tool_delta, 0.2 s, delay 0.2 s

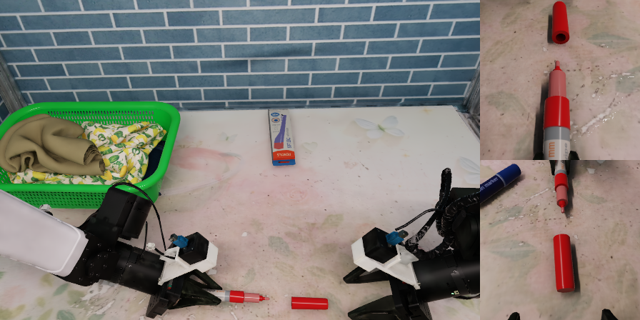R 148 524 277, -84 54 6, 8 1 100, 51. L -62 554 300, 86 50 -7, -8 -1 -100, 16. Camera 571, -2 67 74, 100 4 0

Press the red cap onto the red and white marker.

R507504499499504498499 L500500500500500500484
